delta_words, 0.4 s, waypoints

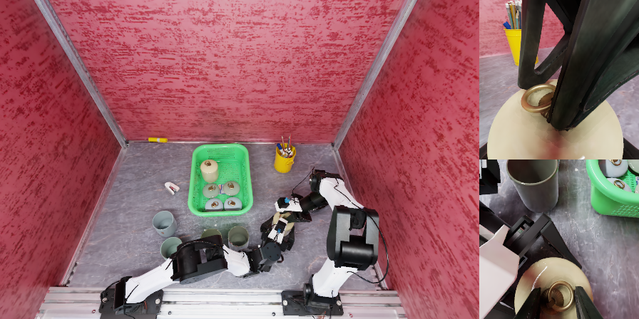R 184 816 368, -64 76 -10, -15 0 99, 30. L 182 872 362, 50 12 86, 87 1 -50, 82. Camera 923, 1 78 62, 100 -1 0

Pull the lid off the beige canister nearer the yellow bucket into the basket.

R right 1 up 10 near 2 tipnear 1 close 12 L tipaway 0 close 41
